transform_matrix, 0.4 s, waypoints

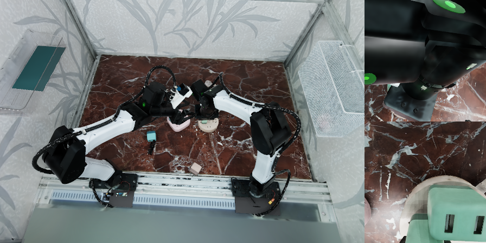R 311 -79 67, 22 1 -98, 9 -100 1, 26. L 263 -5 207, 31 -84 -45, -89 -43 19, 62. Camera -173 9 922, 47 2 -88, 5 -100 1
right matrix: 0.972 0.091 0.216 0.311 0.092 -0.996 0.006 -0.079 0.216 0.014 -0.976 0.067; gripper: 0.026
left matrix: 0.348 -0.885 0.309 0.263 -0.339 -0.426 -0.839 -0.005 0.874 0.187 -0.449 0.207; gripper: 0.062

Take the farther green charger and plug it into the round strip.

right matrix: 0.980 0.091 0.174 0.299 0.096 -0.995 -0.020 -0.089 0.172 0.037 -0.984 0.046; gripper: 0.000
left matrix: 0.346 -0.885 0.310 0.263 -0.338 -0.426 -0.839 -0.005 0.875 0.186 -0.447 0.207; gripper: 0.064
